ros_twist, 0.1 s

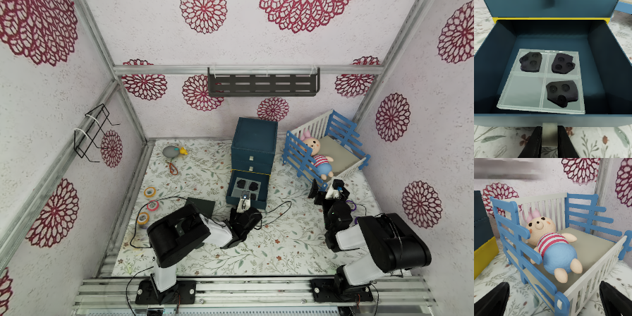R 357 -311 143, 99 -15 -4, -15 -99 -1, 94. L 311 21 37, 84 -16 -52, -19 -98 -1, 15. Camera -116 62 882, 64 -1 -77, -1 -100 0

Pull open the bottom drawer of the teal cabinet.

right_twist: {linear: {x: 0.000, y: 0.000, z: 0.000}, angular: {x: 0.00, y: 0.00, z: 0.00}}
right_gripper: {position: 0.094}
left_twist: {linear: {x: -0.048, y: 0.009, z: 0.000}, angular: {x: 0.00, y: 0.11, z: 0.00}}
left_gripper: {position: 0.010}
